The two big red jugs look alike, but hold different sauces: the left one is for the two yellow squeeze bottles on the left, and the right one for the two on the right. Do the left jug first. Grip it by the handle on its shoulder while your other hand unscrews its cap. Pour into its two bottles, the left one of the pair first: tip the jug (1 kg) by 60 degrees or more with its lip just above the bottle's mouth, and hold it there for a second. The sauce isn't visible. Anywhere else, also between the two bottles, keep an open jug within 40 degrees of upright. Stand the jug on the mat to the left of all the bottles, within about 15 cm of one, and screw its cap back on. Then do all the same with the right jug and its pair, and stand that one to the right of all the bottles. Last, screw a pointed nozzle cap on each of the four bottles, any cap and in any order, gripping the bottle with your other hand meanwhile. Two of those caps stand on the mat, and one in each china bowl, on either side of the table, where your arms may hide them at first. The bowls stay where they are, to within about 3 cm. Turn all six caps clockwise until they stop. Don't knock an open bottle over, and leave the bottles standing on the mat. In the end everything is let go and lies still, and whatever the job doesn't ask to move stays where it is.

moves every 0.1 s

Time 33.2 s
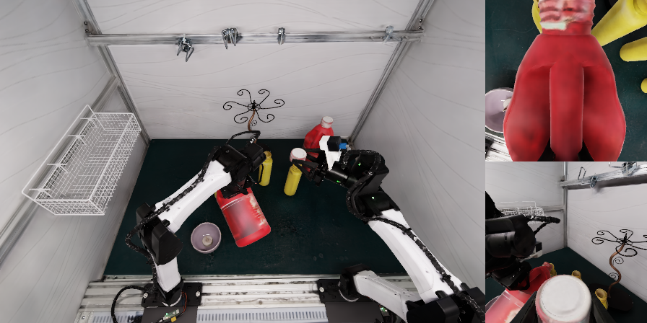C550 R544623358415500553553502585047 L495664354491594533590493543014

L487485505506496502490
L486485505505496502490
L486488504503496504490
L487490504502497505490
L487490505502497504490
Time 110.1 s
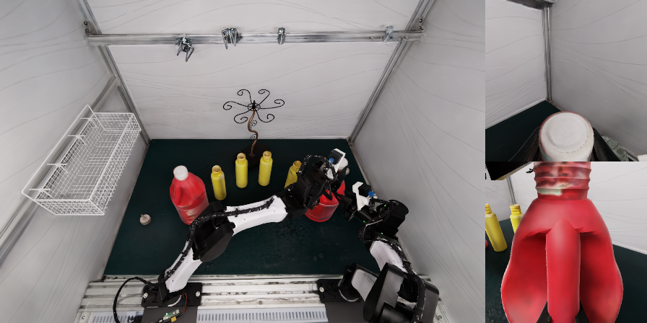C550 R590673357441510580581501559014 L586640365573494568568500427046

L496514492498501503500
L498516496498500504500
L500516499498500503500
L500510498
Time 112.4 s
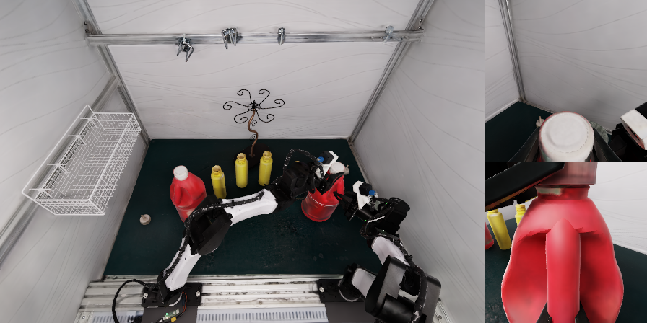C550 R590673357436511576577501564014 L585646364593496537538501407046

R499501498501492500490 L503552483487542514500
R501502498500493500490 L504539484490542511500
R502502498500493500490 L503526484493542507500
R502502499500494500490 L501514486496540505500
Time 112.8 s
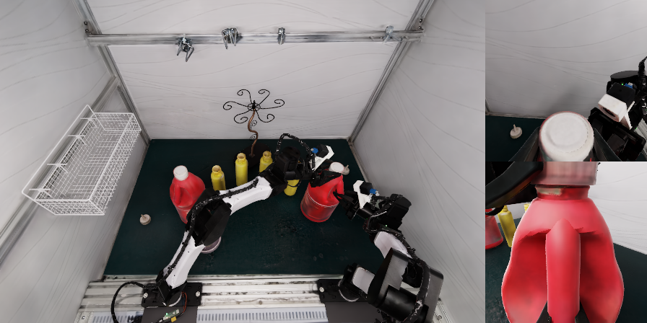C550 R590673357431511571572502569014 L585647363600498502502501400046

R502502500500494500490 L500504488498538502500
R503502500500495500490 L500503491499532502500
R503502501500496500490 L500502494499525501500
R502501501 L500501498500516501500
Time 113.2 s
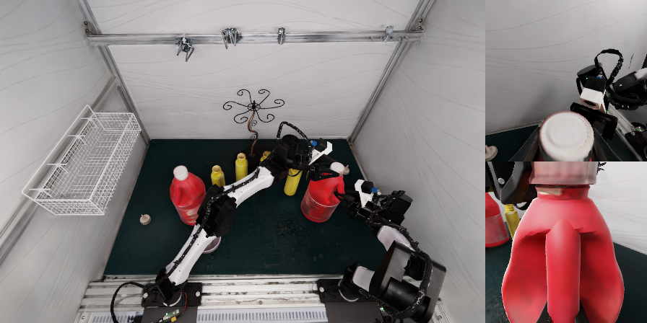C550 R591673357427511568568502573014 L585646363596498472472501404046

R502501502 L501499501500510500500
R502501502 L501499501500505500500
R503500502 L501499501
R503500502 L501499501
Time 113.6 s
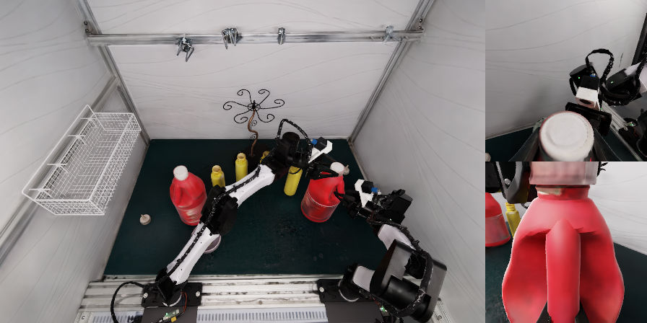C550 R591673357427511567568502574014 L585646363594498466466502406046

R503500502 L501499502
R503500502 L501499502
R503500502 L501499502
R502500502 L501499502
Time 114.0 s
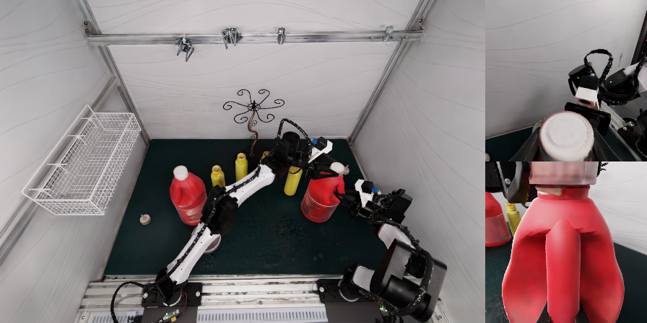C550 R591673357426511567567502574014 L585646363594498466466501406046

R502500502 L501499502
R502501502 L501499502
R502501502 L501499502
R502501501
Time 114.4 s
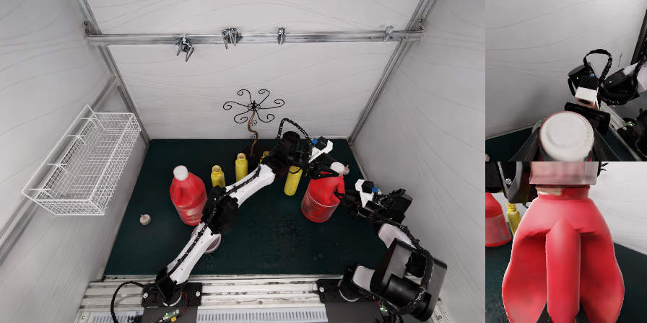C550 R591673357426510567567502574014 L585646363594498465465501406046

R501501501
R501501501
R501501501
R501501501
R501501501
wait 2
L500499501500499500531
L500499501500499500531
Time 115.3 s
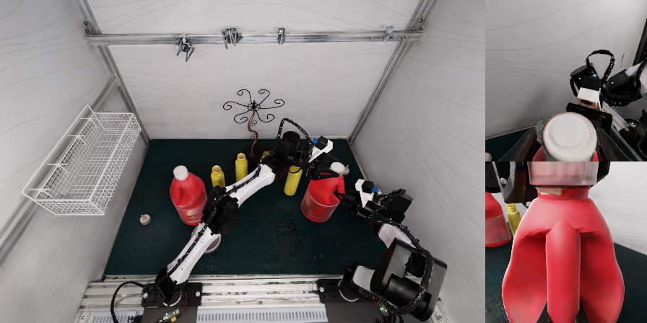C550 R591673357426510567567502574014 L586646364594498467467501406058

L499500499500501500519
L499501496
R502501501 L498501495
L498501496
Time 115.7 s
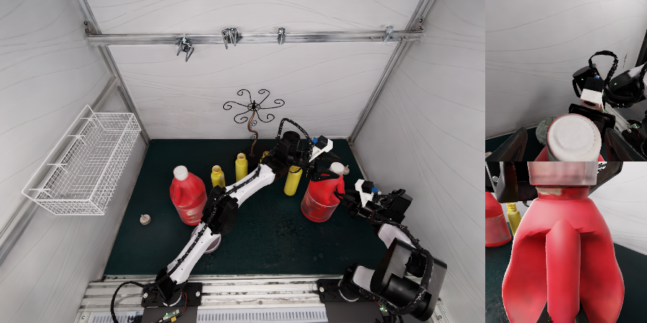C550 R591673357426510566567502574014 L586646365595497468468502405077

L499500498501501500500
L500499501501499499500
L502497505502491498500
L503495508502483497500
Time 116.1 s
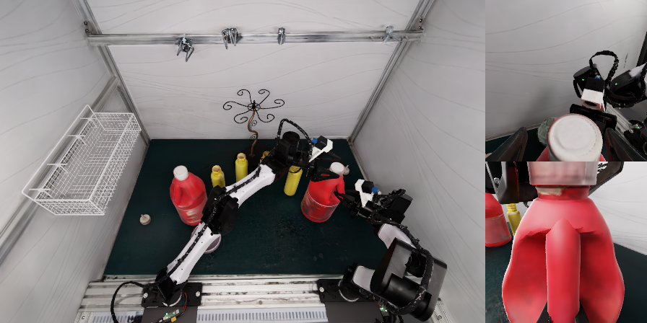C550 R591673357426510566567502574014 L586648366596497471471502404077

L500495510501469497500
L494480511502459495500
L493478509502452496500
L493478509503452496500
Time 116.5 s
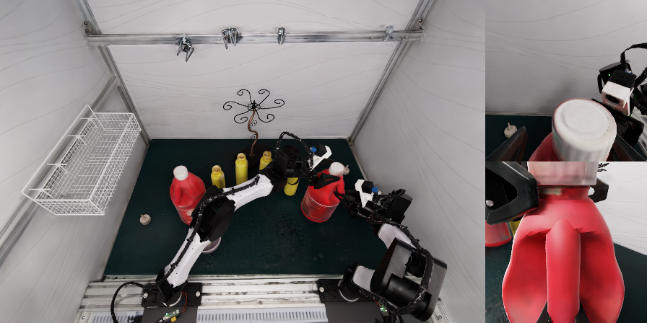C550 R591673357426510566567502574014 L586651366600500505505498400077

L492479506503457497500
L490479505503461497500
L490479502504472497500
L492480498504482497500
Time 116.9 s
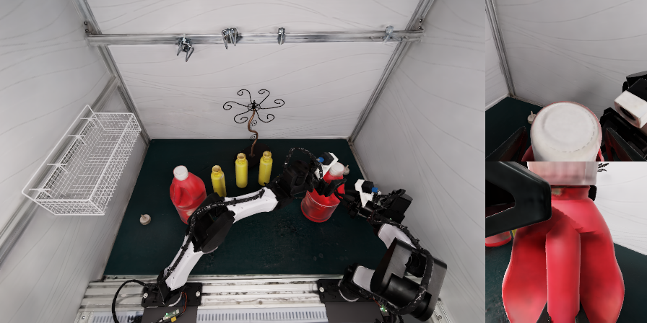C550 R591673357426510566567502574014 L588652364594501535535499406077

L491480499504490497500
L491480499503494498500
L490480499503496498500
L491480498503497498500
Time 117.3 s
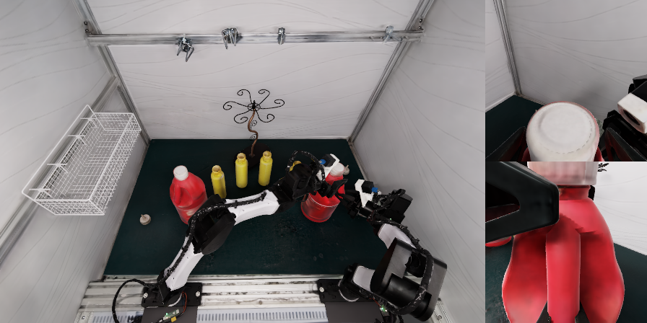C550 R591673357426510566567502574014 L588652364592501540540499408077

L491479497503498498500
L492480496503499498500
L493481496503499498500
L496488498
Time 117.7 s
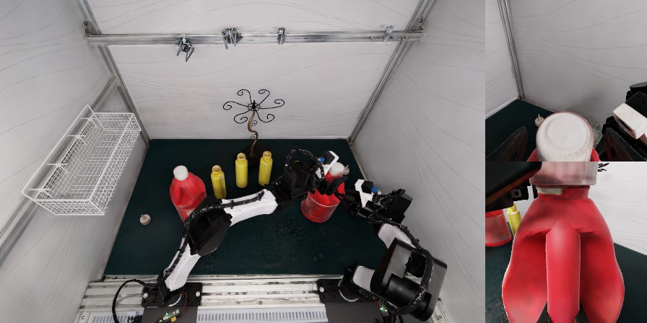C550 R591673357426510566567502574014 L586646363591497541541500409077

hold
L501507501
L502509500
L502507500
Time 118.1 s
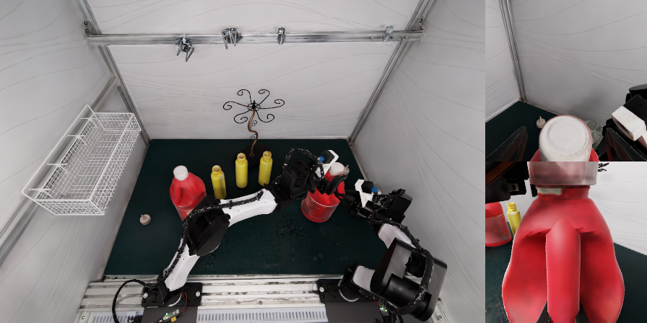C550 R591673357426510566567502574014 L585645363591497542542501409077

L501506501
L501505501
L501505501
L502505500
L502505501
L502504501
L500505502500500500465
L499505503500500500465
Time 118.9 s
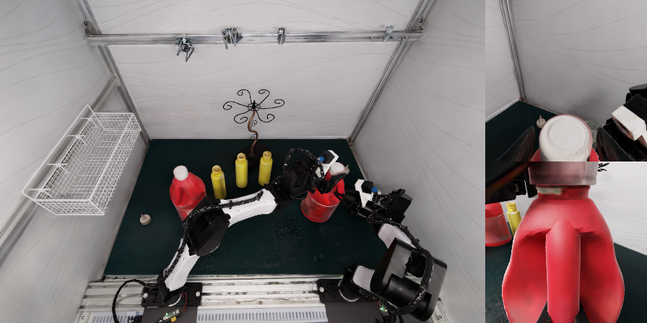C550 R591673357426510566567502574014 L585645363591497542542501409054

L499505502500500500482
L500505501
L501505500499501501500
L502505498499502501500
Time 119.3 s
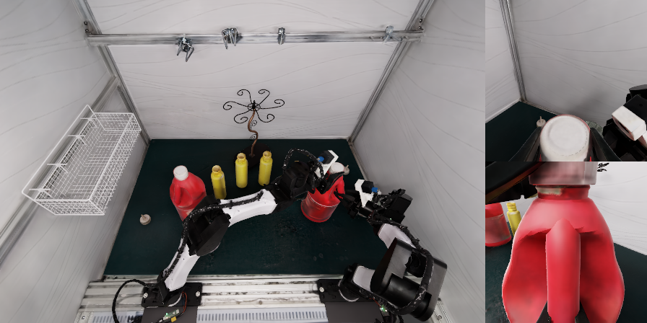C550 R591673357426510566567502574014 L585645363591496542542501409046

L503506495499509501506
L504506492499514502500
L503508488499526502500
L503509485499536503500
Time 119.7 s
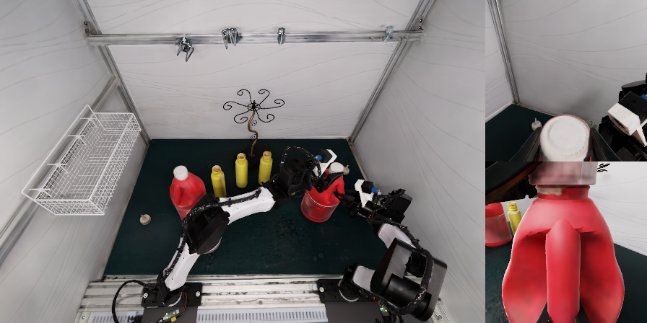C550 R590673357426510566566501575014 L585645363595496531531502405046

L502510485498542504500
L501511485497544505500
L499511486497543505500
L497512488497542504500
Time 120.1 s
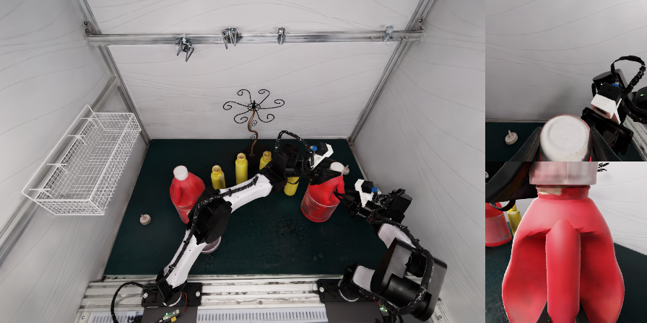C550 R591673357426510566567502574014 L585645363600497495495501400047

L497510491498535504500
L498509494498529503500
L496508496499521503500
L496506499500514502500
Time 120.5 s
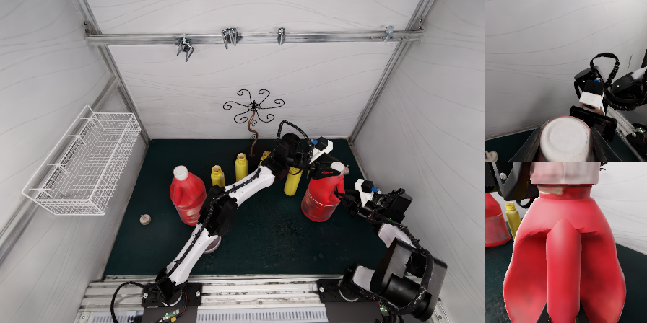C550 R591673358426511567567502574014 L586645364596496471472503404047

L496506500499509502500
L496506500499506502500
L495506500499505502500
L495506500499504502500
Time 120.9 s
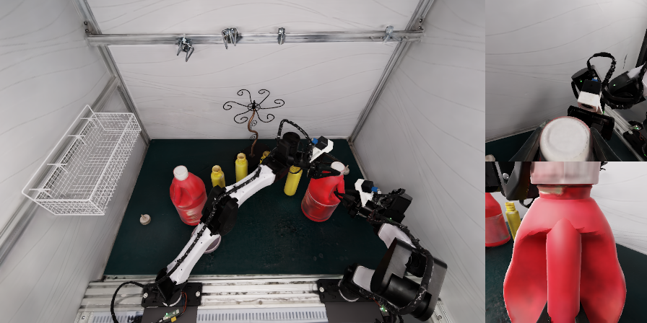C550 R591673358426511567567502574014 L586645364595496469469503405046

L495506500499504502500
L495506500499504502500
L496506500499504502500
L496506500499503502500
L496506500499503502500
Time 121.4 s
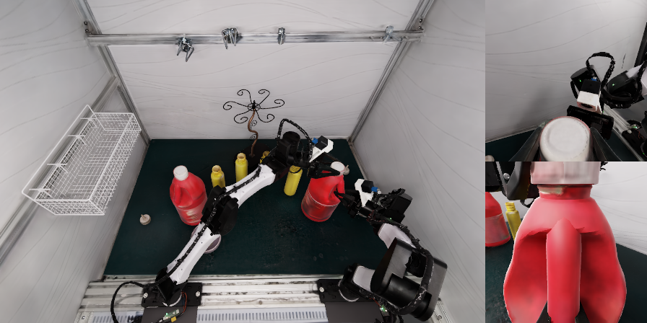C550 R591673358426511567567502574014 L586645364595497468468503405046

L496506500499503502500
L496506500499502502500
L497506500498502502500
L497506500498502502500
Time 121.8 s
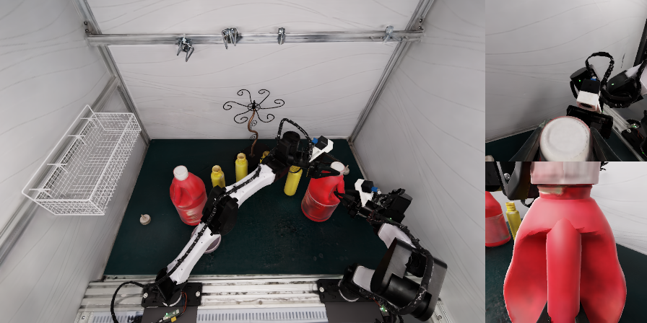C550 R591673358426511567567502574014 L586645364594497467467503406046

L497506500
L497506500
L497506500
L497506500
R500500500500500500539 L497506501498501502529
R500500500501500500539 L497506501498501502529
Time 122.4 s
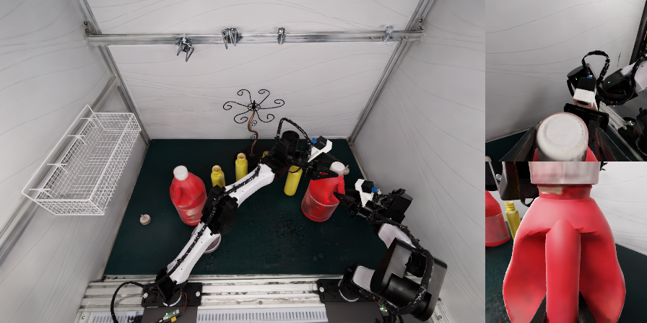C550 R591673358427511567568502573037 L584646364593498464464503407066

R499500500500500500529 L501504502498499501517
R497498500 L507502500499497500500
R497498500 L509501499499496500500
R498498500 L509500498499496500500
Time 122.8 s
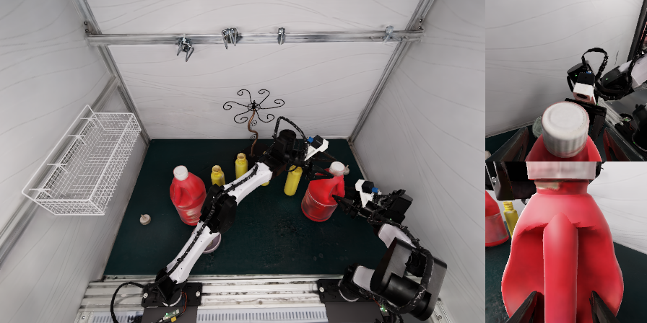C550 R592674358427511568568502573052 L583647365593498463463501407074

R498498500 L508499498500497499500
R498499499 L504495500
R497500498 L501493502
R497503496498499500500 L492491505
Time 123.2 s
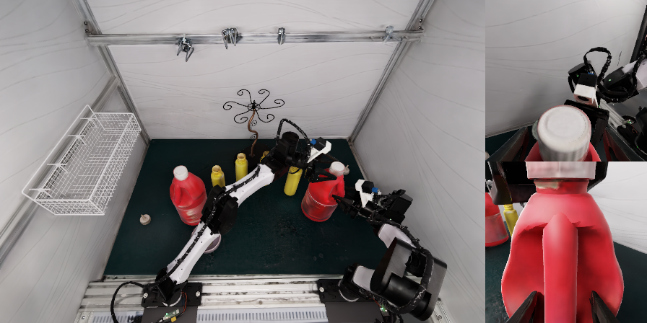C550 R592674358427511568568502573052 L585648364594498465465501406074

R497506493496498500500 L484490505501501499500
R498504488494498498500 L473485507502502499500
R500502485493498497500 L461473510503502497500
R502500481491498496500 L444459516507498494500
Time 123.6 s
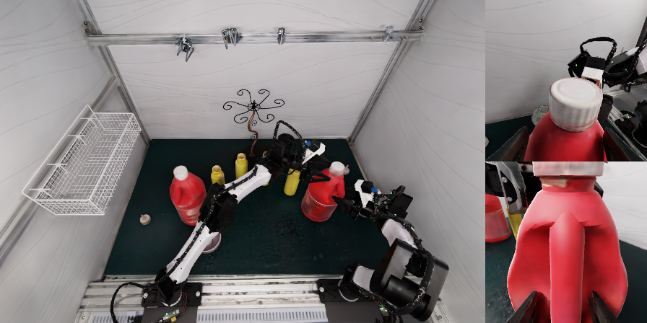C550 R591674356427515566567502574052 L582654367594501466466496406074

R504498480491499494500 L434446518511495491500
R507495478490498492500 L439451514515488489500
R508491476490497490500 L450463509519483488500
R517488472486496484500 L461486504518478489500
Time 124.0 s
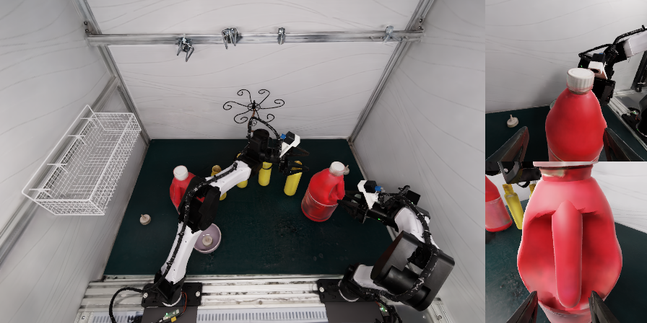C550 R596673352429531564568506573052 L561650375598499480480501402074

R523487468483495480500 L468501505518475489500
R537497475477497469500 L467512508517471490500
R547508483473498460500 L465514511516468489500
R554521497471501457500 L467520510512468490500
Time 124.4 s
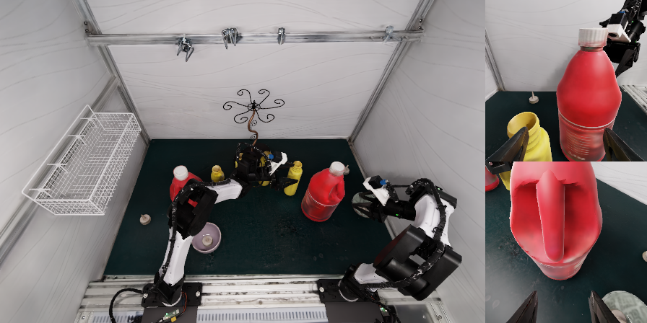C550 R608672347444564553569499573052 L552669375600499507507504400074

R561528508470505457500 L469524510509469490500
R563534516469508459500 L476535512505471492500
R568534522471509459500 L482548515501473493500
R565534527474501461500 L496558519498478496500
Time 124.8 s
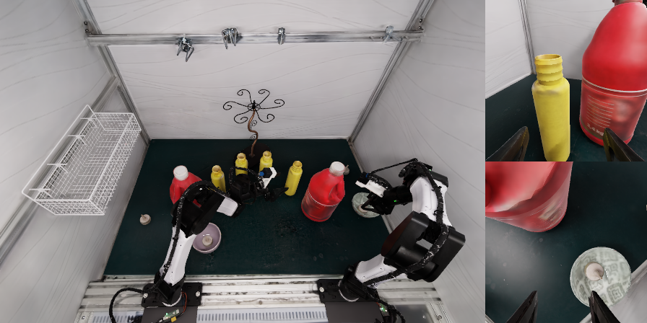C550 R623685352475593526568498574052 L545687377594497534535504406074

R562534530476493462500 L504563521496481499500
R547536530482482471500 L511533518499489499500
R534537528486475480500 L517500516504495496500
R520529518492481490500 L515476512507499494500
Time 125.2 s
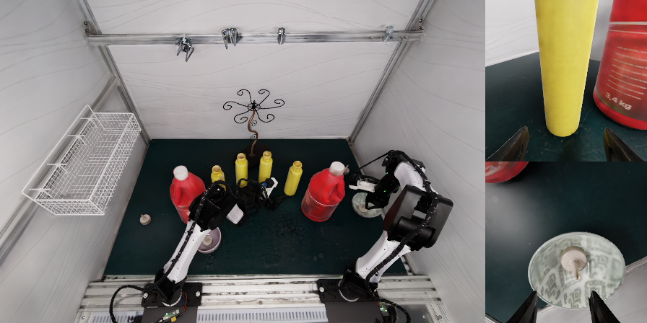C550 R633700359497600500555501584052 L548704381589503545545499411074

R511521512498489496500 L510476508506500495500
R506507509502494498500 L505487503503500497500
R504501507503496499500 L503491501
R502499506503497499500 L504491501
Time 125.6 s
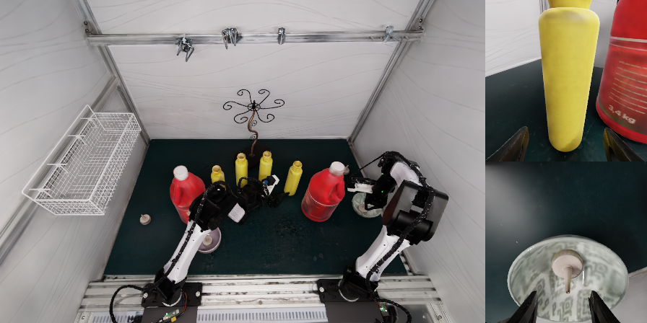C550 R635703361500600498550501586052 L549702382589500546546500411074

R501499505502497500500 L504491501502501498500
R501499504502497500500 L504491501502501498500
R501498504502498501500 L503492501
R501498504 L501495500
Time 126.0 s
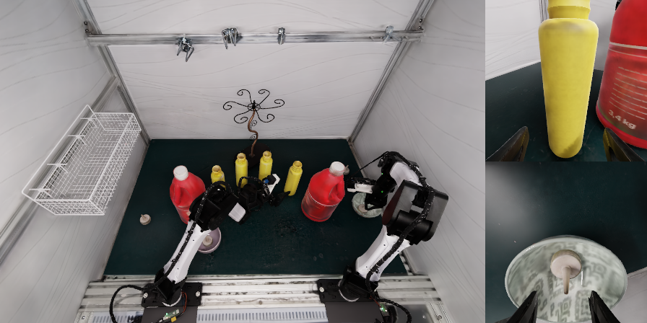C550 R635704361501600499549501587052 L549700383589498546546501411074

R500498503 L500497499
R500498503 L500498499
R500498503
R500498503
